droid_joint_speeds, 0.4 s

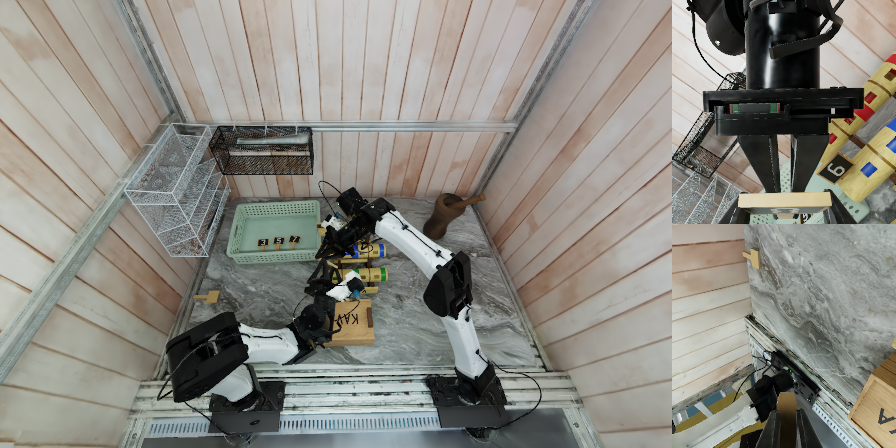R joints 38 129 127 -65 -47 40, 325 101 213, -24 75 -61, 2 -63 -78, 11. L joints -61 84 24 71 -55 60, 280 75 233, 99 -11 10, 1 -62 -78, 43. Camera -118 62 904, 63 -1 -77, -2 -100 0

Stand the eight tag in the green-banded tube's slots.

[-0.01, 0.03, 0.03, -0.02, -0.02, -0.02, 0.32, 0.00, -0.04, -0.01, -0.04, 0.02, -0.01, 0.66]
